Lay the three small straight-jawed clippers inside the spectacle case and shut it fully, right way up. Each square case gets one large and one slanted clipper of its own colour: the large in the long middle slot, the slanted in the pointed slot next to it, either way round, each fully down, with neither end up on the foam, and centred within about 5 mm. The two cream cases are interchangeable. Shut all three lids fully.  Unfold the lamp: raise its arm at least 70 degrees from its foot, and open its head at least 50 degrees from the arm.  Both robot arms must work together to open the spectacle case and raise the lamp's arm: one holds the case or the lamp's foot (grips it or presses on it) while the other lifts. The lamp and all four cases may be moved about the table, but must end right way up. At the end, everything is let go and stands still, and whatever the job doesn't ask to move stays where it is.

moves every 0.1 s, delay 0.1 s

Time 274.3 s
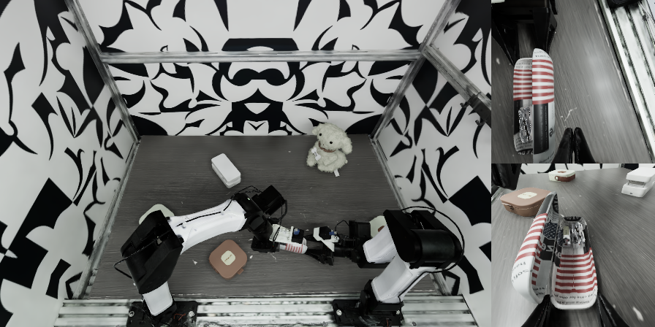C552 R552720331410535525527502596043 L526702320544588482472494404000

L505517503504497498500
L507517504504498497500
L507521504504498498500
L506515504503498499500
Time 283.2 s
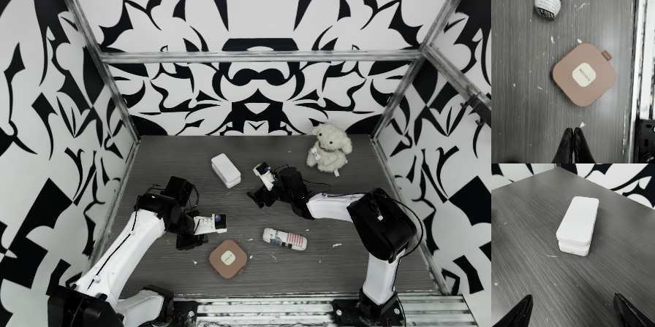C552 R506702385435551557567504574082 L471690323541591501506498400000

R476501525499507497500
R478502524498508497500
R477504526498509497500
R469503533498510497500
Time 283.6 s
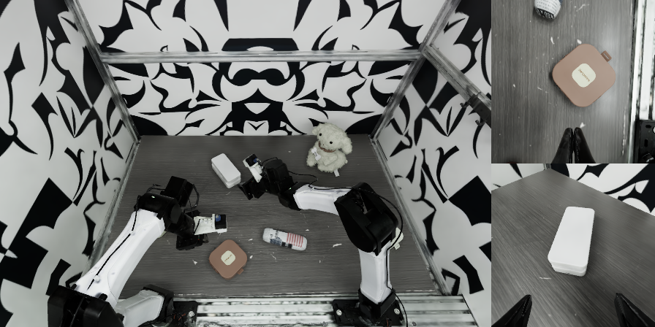C552 R497701393440552560572503569082 L471690323541591501506498400000

R477503523498507497500
R478504522498508497506
R479505523498508496506
R475504527498509497500
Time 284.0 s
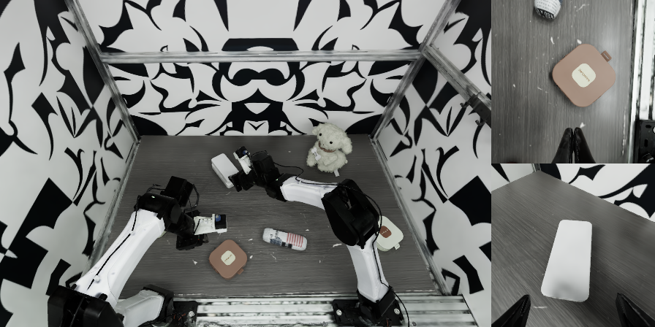C552 R491701400444554563576503565087 L471690323541591501506498400000

R477505522498507496500
R482509516497507496500
R487511514498506496500
R489512511498505497500
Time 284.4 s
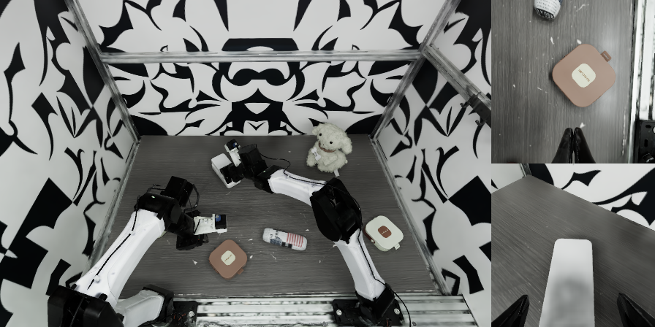C552 R484701407449555566580502560087 L471690323541591501506498400000

R491512509499504497500
R491509508499504498500
R490507507500503498500
R489505507
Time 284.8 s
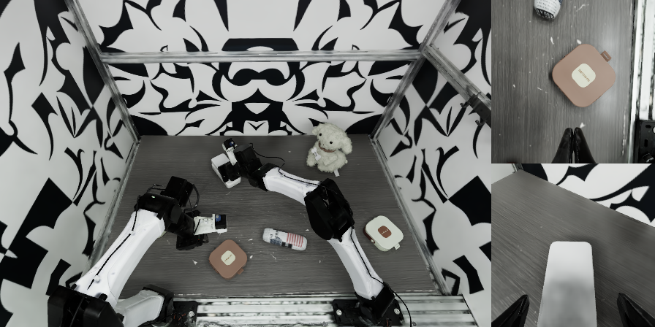C552 R482703410452558566582502558087 L471690323541591501506498400000

R489505507501502499500
R490506506
R493505504
R495505502
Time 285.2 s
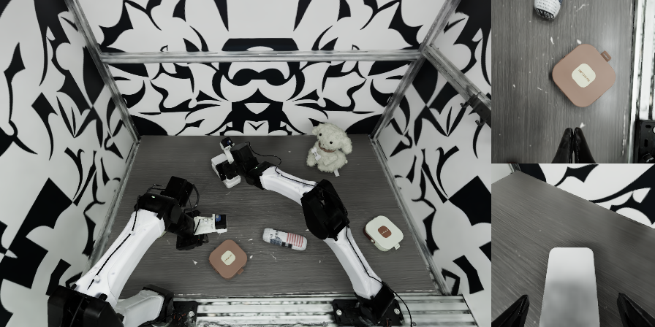C552 R480704411453558567582501557087 L471690323541591501506498400000

R495503502
R495502502
R494502502
R495502501
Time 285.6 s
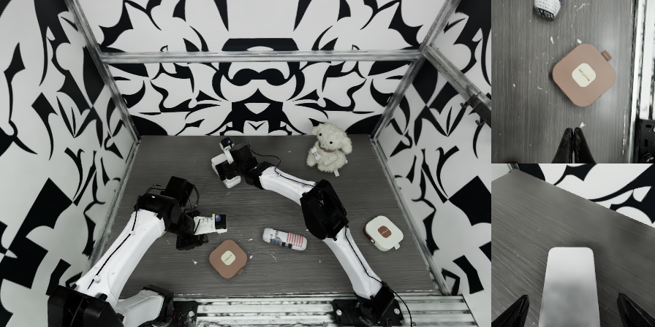C552 R480705412454558567583501556087 L471690323541591501506498400000

R497501501
hold
R500498502
R500498501
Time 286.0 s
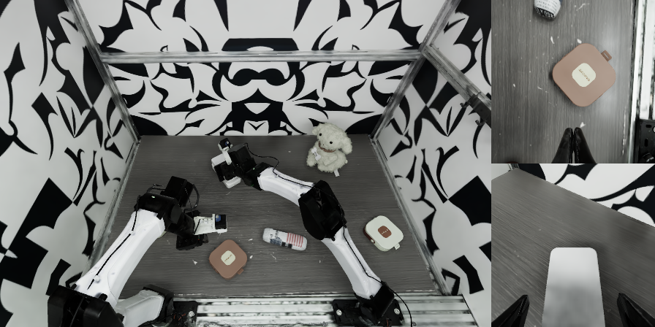C552 R479705412454558567583500556087 L471690323541591501506498400000

hold
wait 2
R500507500499501500500
R500512499
R500516499
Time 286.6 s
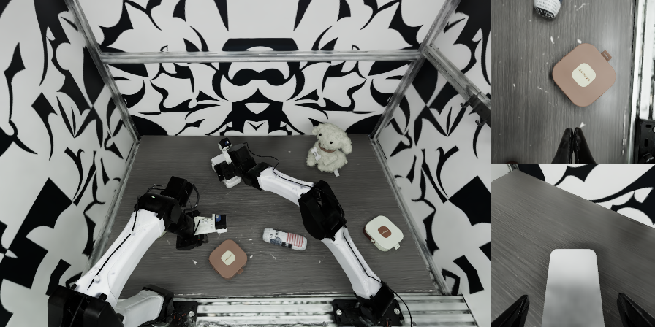C552 R479706412454558567583501556087 L471690323541591501506498400000

R499513499
R499513498
R499513498
R500515497
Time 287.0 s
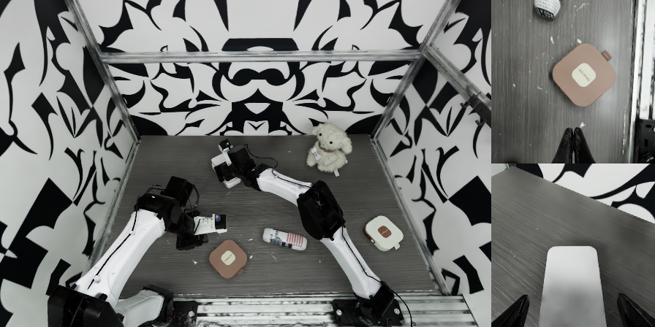C552 R479708412455558568583501555087 L471690323541591501506498400000

R500518497
R500519497
R500515497
R500511497
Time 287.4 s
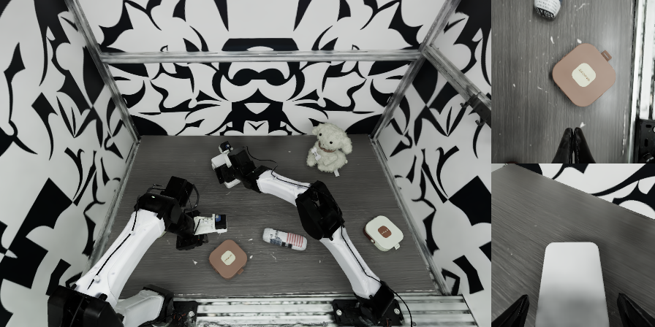C552 R479711412455558568583501555087 L471690323541591501506498400000

R500508497
R499506498
R500507497
R500506497
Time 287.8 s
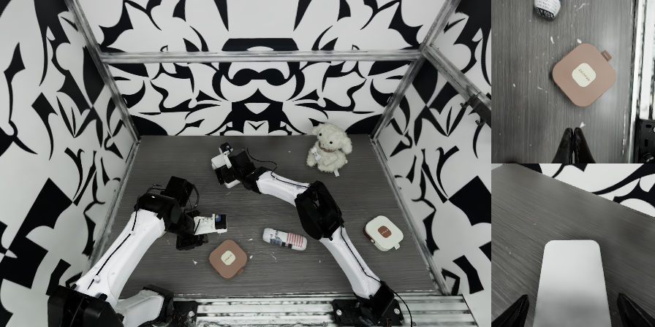C552 R479712412455558568583501555087 L471690323541591501506498400000

R500505498
hold
hold
hold
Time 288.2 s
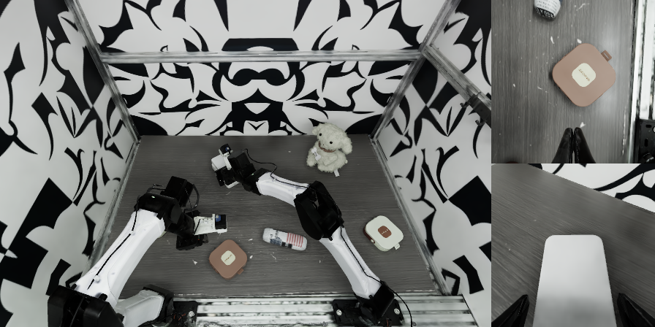C552 R479713411455558567583501555087 L471690323541591501506498400000

hold
hold
R500500500500501500460
R500500500500501500460
R500500500500500500460
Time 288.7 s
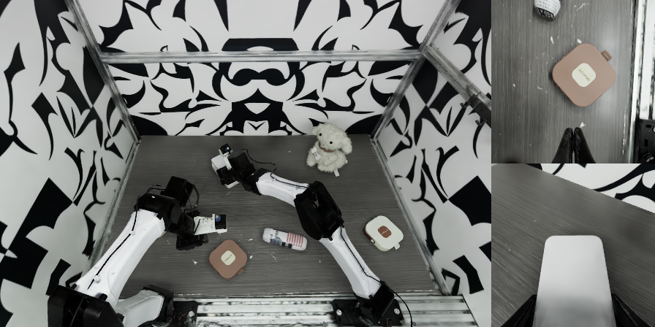C552 R479713411455558568583501555065 L471690323541591501506498400000

R500500500500500500460
R500500500500500500460
R500500500500500500460
hold
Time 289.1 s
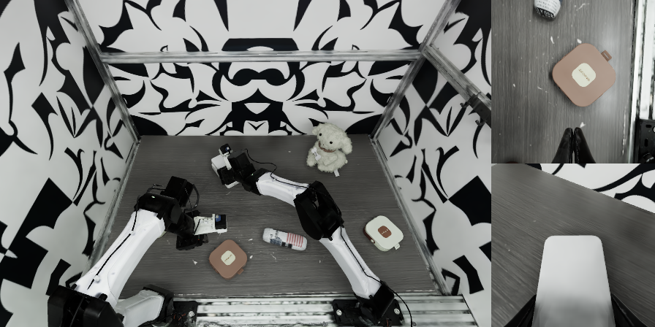C552 R479713411455558568583501555065 L471690323541591501506498400000

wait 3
R512498494500495500490
R524497488500490500490
R533498480500486499490
R538497477498483498490
R539497478498482498490
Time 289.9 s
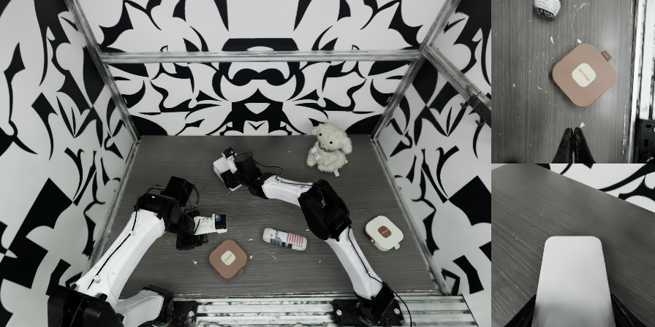C552 R485713406448556564578500563065 L471690323541591501506498400000

R539497477498481498490
R537497475498480498490
R537497473498480498490
R536497472498480499490
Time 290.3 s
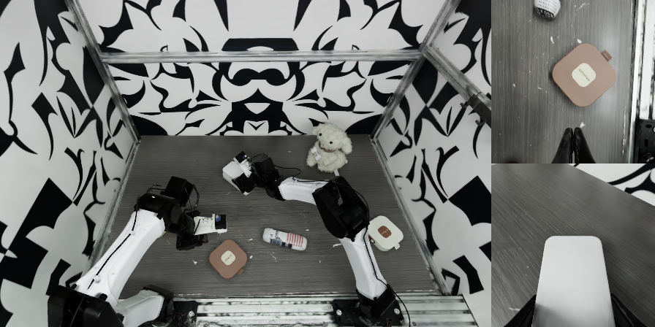C552 R497713399437557553565500576065 L471690323541591501506498400000

R536497470499479499490
R536497469499479499490
R535497468499478499490
R525497475498483499490
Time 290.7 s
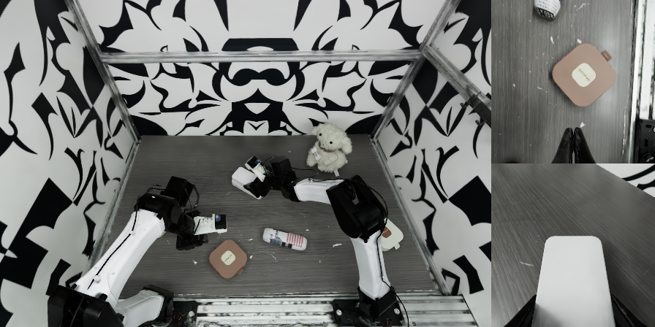C552 R508713393429556542551501586065 L471690323541591501506498400000

R523496475498484498490
R522497475498485498490
R524497473498485498490
R520497478498489499490
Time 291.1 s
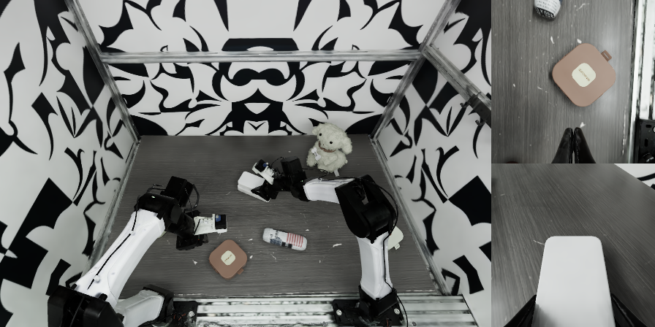C552 R513713388425556534541500591065 L471690323541591501506498400000

R517497480498490499490
R516497480498491499490
R516498481497491499490
R517498482497492498490
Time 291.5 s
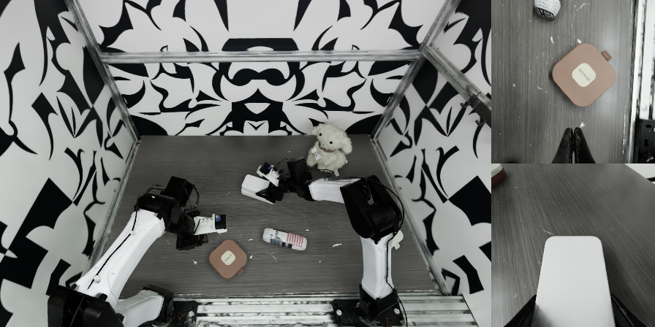C552 R516713386422556529535500594065 L471690323541591501506498400000

R516499483497492498490
R516499483497493498490
R517499483497493499490
R516499484497494499490
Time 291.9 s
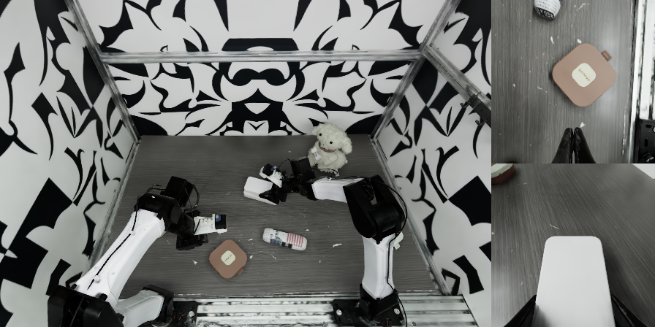C552 R518713384421556526531499595065 L471690323541591501506498400000

R513499485497495499490
R511499487497497498490
R510499488497497498490
R510499488496498498490
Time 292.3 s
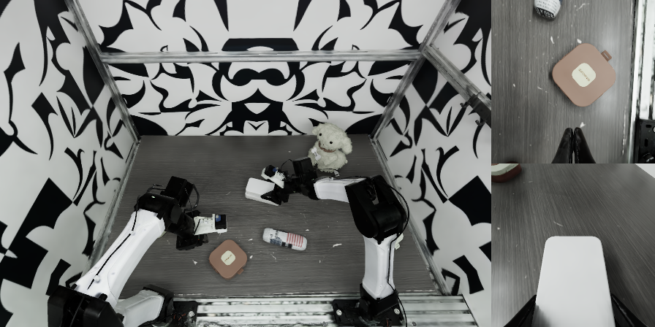C552 R519713383421556524528499596065 L471690323541591501506498400000

R510499489496498499490
R508499490496499499490
R504499493497499499490
R501499495
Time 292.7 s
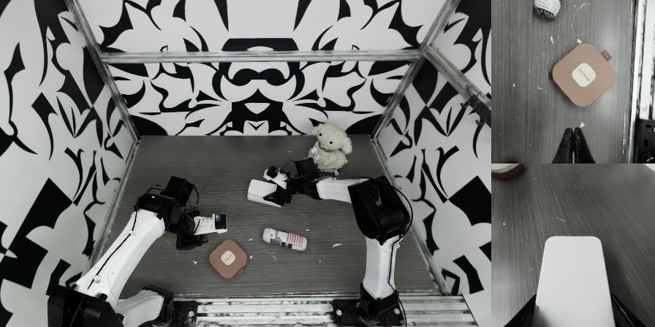C552 R521713381421557522527501596065 L471690323541591501506498400000

R499500497
hold
hold
hold
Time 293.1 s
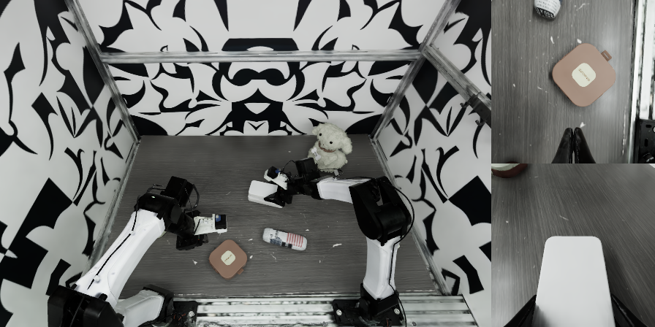C552 R521713381421558522527501596065 L471690323541591500506498400002

L506500514500501495514
L513500527499503491510
L514498528500504490507
L518496537504505486512
L520496541506506483513
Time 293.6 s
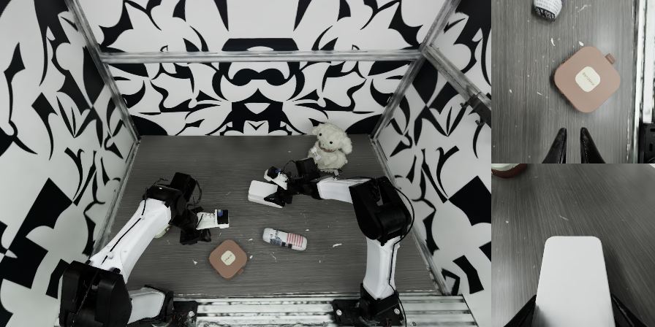C552 R521712381421558522527501596065 L474693330546588494503492400020

L523501546505506482508
L518498536505505485500
L519497537506505484514
L520496540506505483514
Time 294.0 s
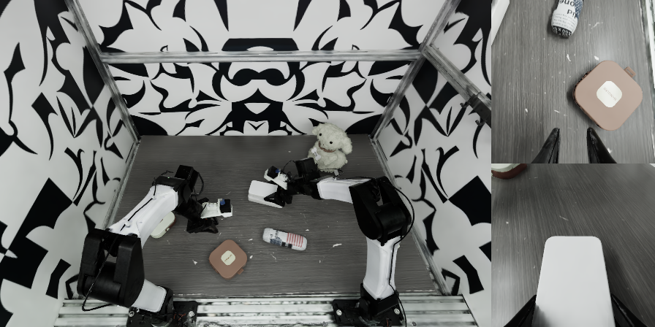C552 R521712381421558522527502596065 L478697338555583491499491400030

L522500547505506481507
L517498536505505485500
L517497535505505485514
L519496537505505483514
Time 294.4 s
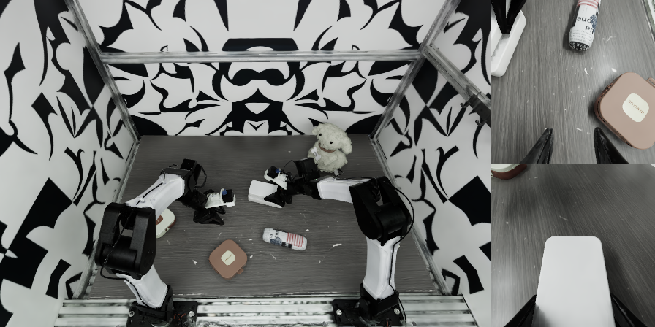C552 R521712381421558522527502596065 L483700348564576489493491401044

L521501545504505481508
L515500534503504485500
L515499532503504485514
L517497535503505483514
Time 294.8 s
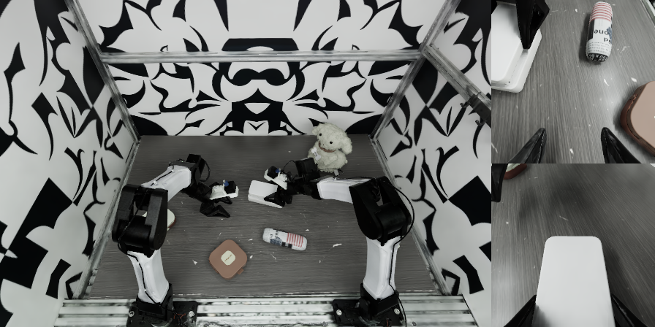C552 R521712381421558522527502596065 L489704360573567486487493401061

L519500543503505481507
L513500530501504485500
L513500527500504485514
L515497528500505484514
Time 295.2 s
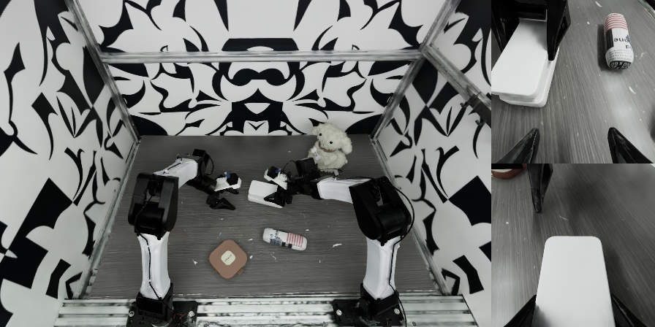C552 R521712381421558522527502596065 L493707369578560483483495402071

L518499533500505483508
L514501524498504485500
L511500516497504487512
L509498514497503488512
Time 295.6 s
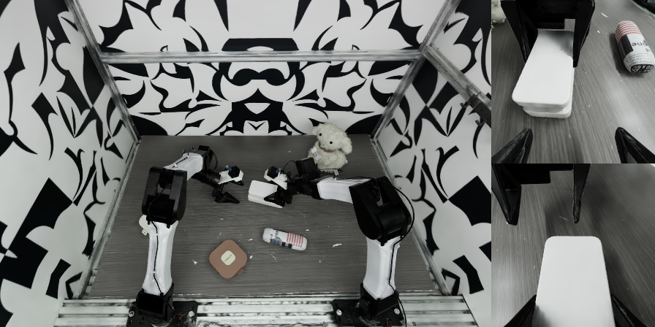C552 R521712381421558522527502596065 L498711380584550480478498403086

L508497514498503489506
L507498510498502490500
L505498507497502491500
L504497506497501492500
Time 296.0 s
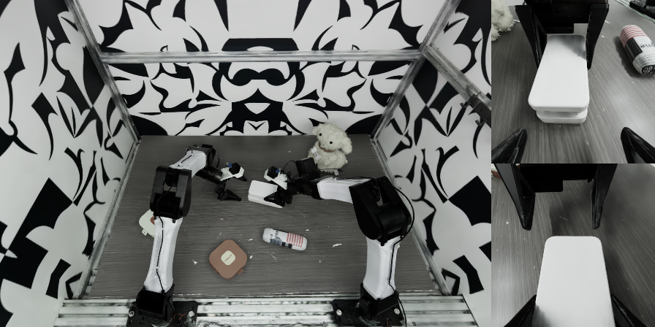C552 R521712381421558522527502596065 L499712384586545478475499403089

L504498507497501492500
L504498506497501493500
L503498506497500493500
L502498504497500494500
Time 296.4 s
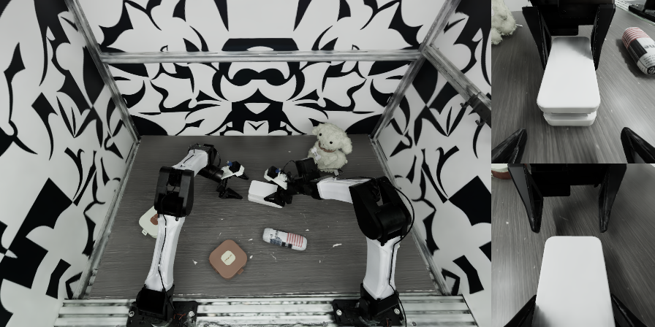C552 R521712381421558522527502596065 L501713387588542476474500403089

L501496502497500494500
L501496501498500495500
L500496500498500496500
L500496500498499496500
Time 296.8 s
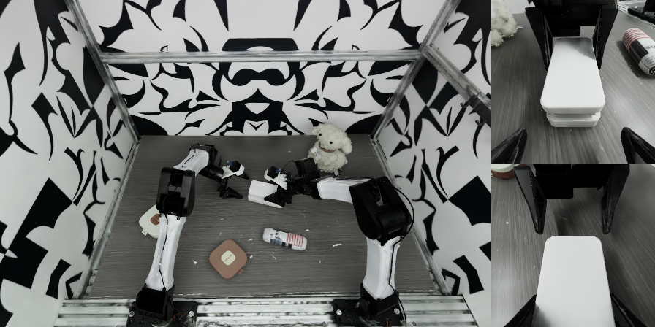C552 R521712381421558521527502596065 L501713387588541476473500404089

L500496500498499496500
L500496501498499496500
L500497500498499497500
hold
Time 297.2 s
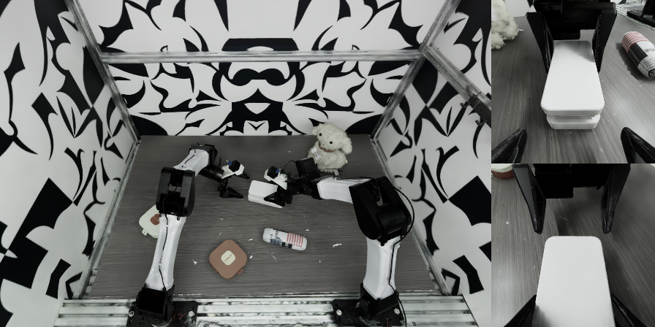C552 R521712381421558521527502596065 L501712387589538475474500404089

hold
hold
hold
hold
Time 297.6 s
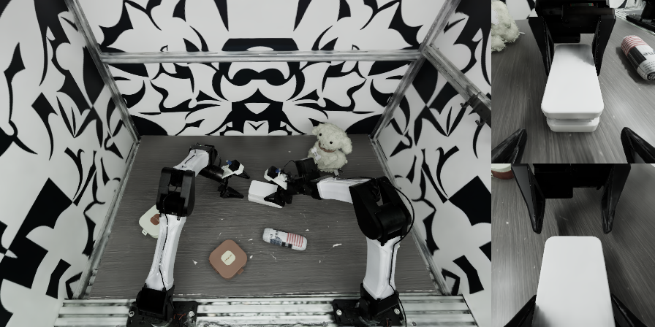C552 R521712381421558521527502596065 L502712387590537475474499404089

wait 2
L501509500
L502517500
L505523500
L507527499
L511521499
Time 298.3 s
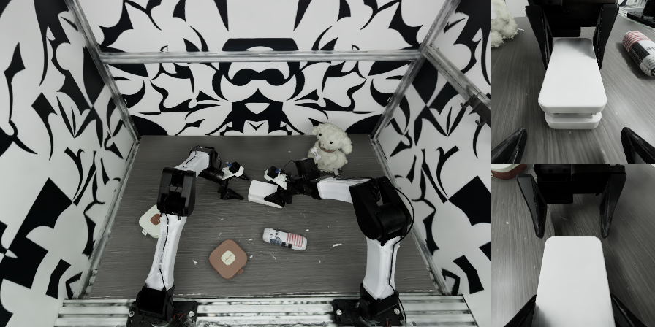C552 R521712381421558521527502596065 L502718387590537475474498403089

L515513498
L514506499
L515502499
L513499500
